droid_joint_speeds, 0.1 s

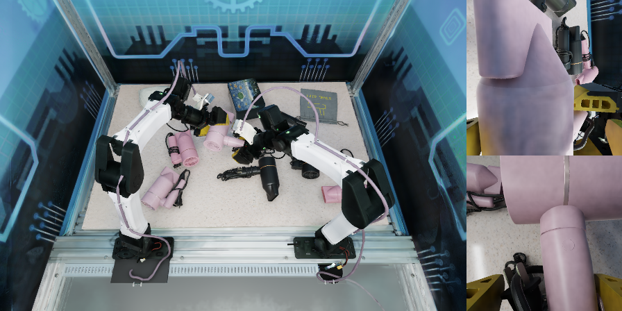R joints 32 91 65 -24 -28 -29, 305 -16 165, 22 70 -68, 95 -31 -1, 65. L joints -17 109 92 -48 51 -20, 373 51 190, 1 -81 -59, -18 -58 79, 92. Camera -172 -1 943, 50 0 -87, 0 -100 0

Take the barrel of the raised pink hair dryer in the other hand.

[0.00, 0.00, 0.00, 0.00, 0.00, 0.00, 0.74, 0.00, 0.00, -0.01, 0.02, 0.00, -0.01, 0.00]
